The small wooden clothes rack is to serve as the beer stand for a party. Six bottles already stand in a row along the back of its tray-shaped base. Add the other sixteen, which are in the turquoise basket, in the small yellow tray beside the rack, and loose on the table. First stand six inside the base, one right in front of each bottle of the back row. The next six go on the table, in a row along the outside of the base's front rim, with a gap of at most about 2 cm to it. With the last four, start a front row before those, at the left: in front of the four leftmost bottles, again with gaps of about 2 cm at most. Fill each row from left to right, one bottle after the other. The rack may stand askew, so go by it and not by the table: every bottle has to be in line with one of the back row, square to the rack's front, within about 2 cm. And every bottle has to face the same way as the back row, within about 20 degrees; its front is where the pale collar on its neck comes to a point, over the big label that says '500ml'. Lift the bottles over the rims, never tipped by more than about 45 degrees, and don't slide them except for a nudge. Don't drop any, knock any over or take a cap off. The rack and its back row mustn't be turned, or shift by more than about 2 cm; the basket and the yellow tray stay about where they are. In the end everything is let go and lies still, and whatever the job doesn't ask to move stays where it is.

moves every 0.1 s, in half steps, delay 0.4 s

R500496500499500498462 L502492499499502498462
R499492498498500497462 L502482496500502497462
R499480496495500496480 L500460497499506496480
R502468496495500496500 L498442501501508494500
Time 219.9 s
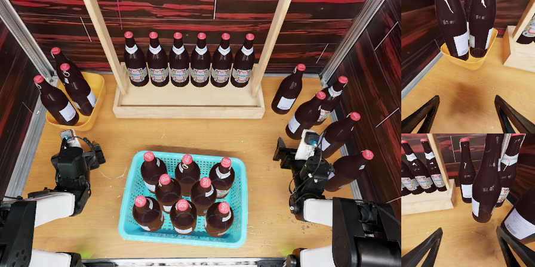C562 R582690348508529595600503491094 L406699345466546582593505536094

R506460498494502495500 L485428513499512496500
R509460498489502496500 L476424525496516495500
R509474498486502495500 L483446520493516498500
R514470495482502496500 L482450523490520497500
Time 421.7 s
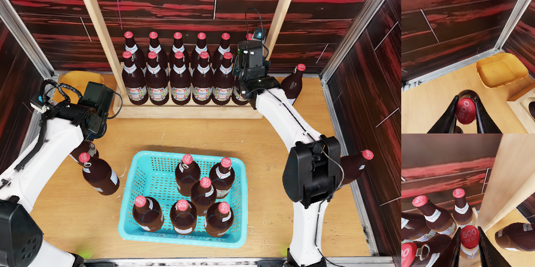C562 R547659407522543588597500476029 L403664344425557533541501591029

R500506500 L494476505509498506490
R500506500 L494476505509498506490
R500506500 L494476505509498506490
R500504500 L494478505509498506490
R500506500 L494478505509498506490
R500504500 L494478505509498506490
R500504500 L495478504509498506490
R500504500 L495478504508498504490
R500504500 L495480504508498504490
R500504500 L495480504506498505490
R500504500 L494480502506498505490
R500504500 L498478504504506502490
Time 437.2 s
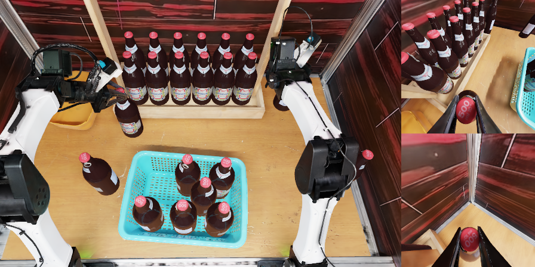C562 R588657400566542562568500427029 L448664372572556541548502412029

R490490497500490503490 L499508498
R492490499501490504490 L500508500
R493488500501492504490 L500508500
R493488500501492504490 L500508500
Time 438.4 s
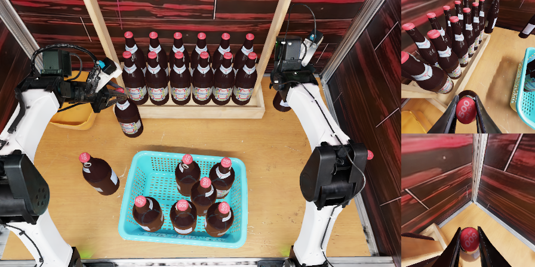C562 R586654398560543567575499433029 L447664372572555541548502412029

R501506502 L500508500
L500508500
L500508500
L500508500
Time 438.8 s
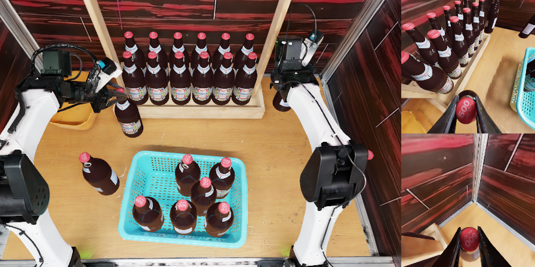C562 R586654398560544567575499434029 L447664372572555541548502412029

R496494498500496500490 L500508500497500502528
R493486490500492500490 L500508500497500502528
R485470476500482500490 L500506500498500501524
R480452463503474500490 L502494509504502499500
R472430449507464500490 L498474507508502497500
R467414445513456500490 L491458504509502496500
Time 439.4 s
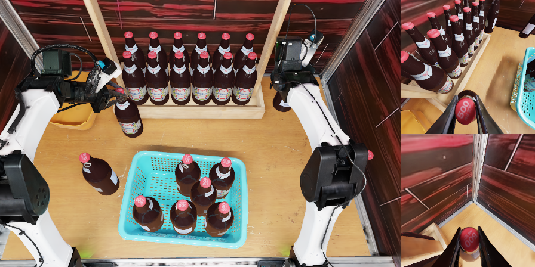C562 R586654398560544567575499434029 L447664372572556541548502412031

R457418442513448500490 L480432497509500496500
R450430445513442500490 L471410491511502494500
R438458449512438499490 L461394484511504494500
R427482452509434498490 L458388476511508494500
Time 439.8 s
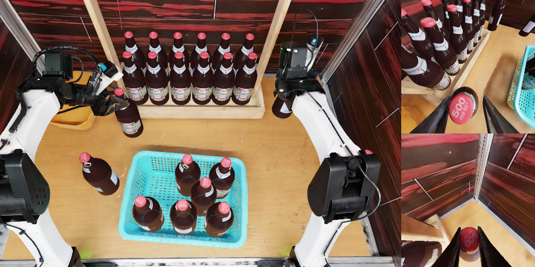C562 R584653392553546571581498442029 L447667371571559539549498413055

R420500452507432500490 L473402467506514495500
R418504453507430500490 L489426461502518493500
R422502451508430501490 L515456447497524492500
R423496450511430502490 L532472432495528494500
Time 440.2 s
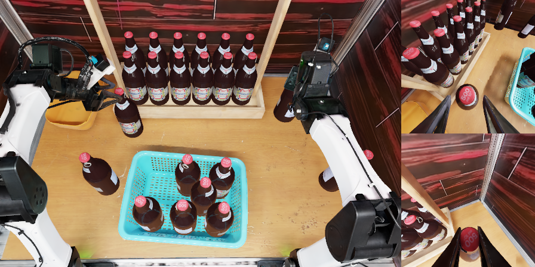C562 R580642377533543584593500464029 L442658370570558540550500413055

R430490455514434502490 L551476425498528494500
R432490458515436504490 L563474424502528493500
R439488475515446504490 L560470433505524494500
R441492474512448503490 L563462434510522493500
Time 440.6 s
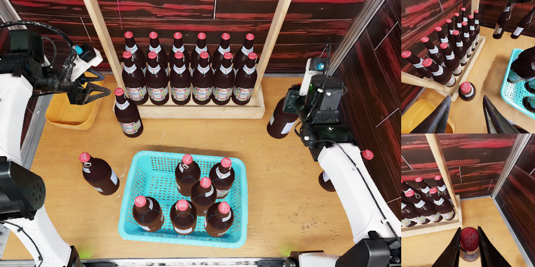C562 R573647366509546588600499491029 L440648366573558536544502410055

R441498471511448504490 L563460434512520493500
R448496476511454504490 L551464445512516493500
R447500469509452506490 L556466448514518492500
R445504466508448507490 L559470452514518492500
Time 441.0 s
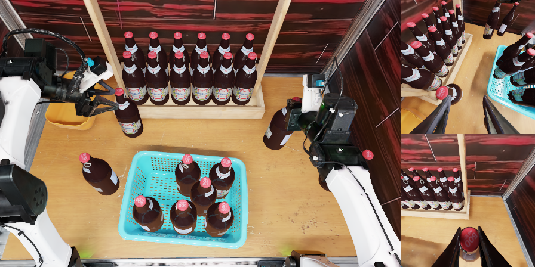C562 R568649356490545589599499511029 L447650356576560524532496405055

R450502472506456508490 L546472461514514492500
R449506468503454508490 L551470458514514492500
R447510462502452506490 L552468456514514492500
R450516455500452507490 L559472449511514492500
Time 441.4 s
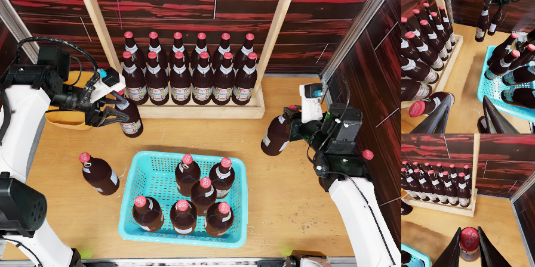C562 R566650351478544587597499525029 L456651347578560517524495403055

R452524451496454508490 L564472448511516492500
R453528453493456508490 L559474452510512493500
R455528456493458508490 L555476457510510493500
R457526459493460508490 L550476460510510493500
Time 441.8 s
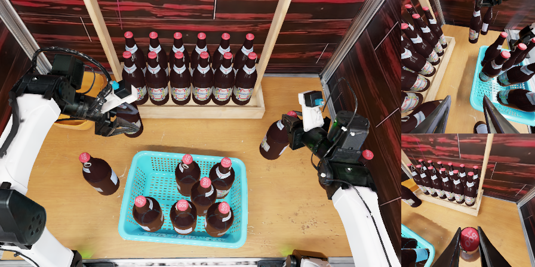C562 R564651346468542585593497536029 L464652340580560510516496401055

R461522461493464508490 L545476464511508494500
R462520466493466508490 L542478469511508494500
R463518470493468508490 L539478469509506496500
R464518475493470508490 L537478473508506494500
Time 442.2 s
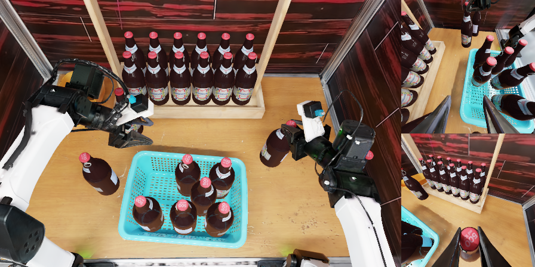C562 R563653340461543582589496545029 L474653331581559503506496400055

R463520477493470510490 L535476474508504494500
R464518482491472512490 L531476477508504494500
R463516483492474513490 L526474478508504494500
R462514486492474513490 L518472487510502493500
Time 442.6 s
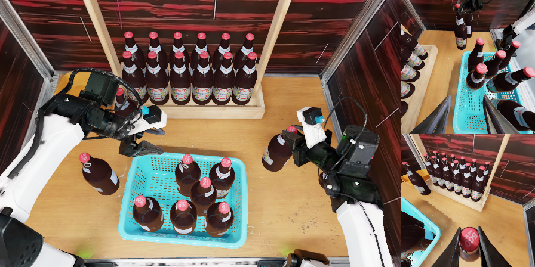C562 R563654337459544580587493548029 L481654325581559498500497400055

R463512487493474515490 L514474489510500493500
R462512489493474515490 L514474489508500494500
R462512489492476516490 L514472489508500494500
R464512489491476514490 L514472489508502494500
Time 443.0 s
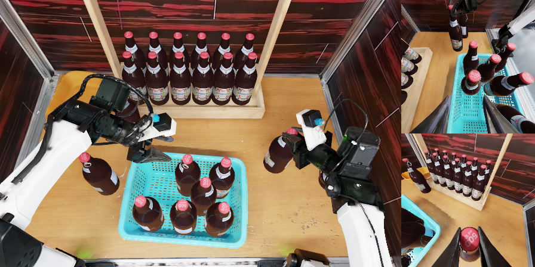C562 R564655336459544580586491550029 L486655320580559494496497400055

R468512491492480513490 L513472490508502494500
R474510492494482512490 L508472491508500494500
R477500492497486510490 L508474491508500494500
R482494493500490507490 L508474491507500492500
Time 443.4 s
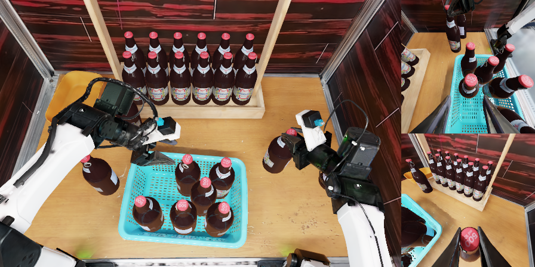C562 R563655335456544578585492552029 L488656319580559493494497400055

R488494494501494504490 L508472494508500491500
R493496498 L505470496508498491500
L502470499508498491500
L502468499510498493500
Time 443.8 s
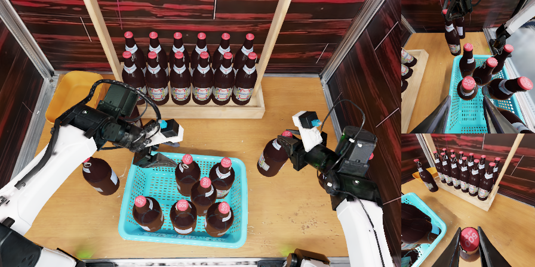C562 R561657335451545575583497556029 L489656317580559492493497400055

L503468500508500494500
L502470499508500494500
L503472500507500492500
L503476500505500494500
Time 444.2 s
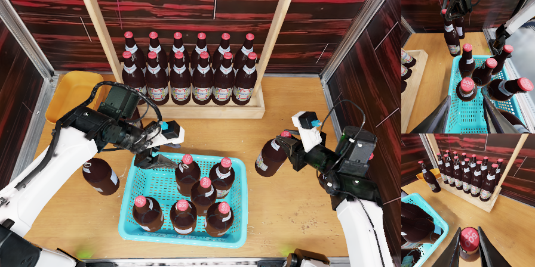C562 R559656334448544573581498559029 L490656317580559492493497400055

L504482502
L504490502
L503494500
L503496500
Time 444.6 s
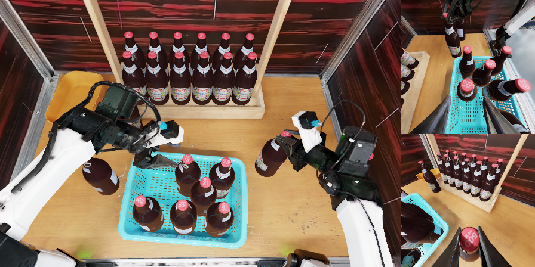C562 R559656334448544573581498559029 L490654317581558494493500400055

hold
hold
hold
hold
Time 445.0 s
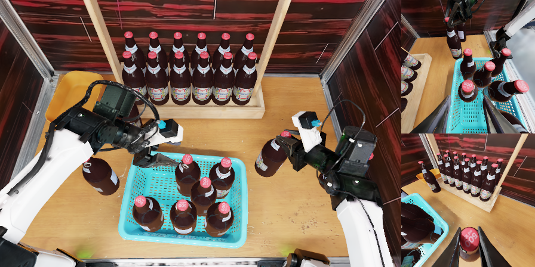C562 R559656334448544573581499558029 L490653317582557495493501400055

L498504501
L498504501
R499508498 L507512500
R495516496 L513518498
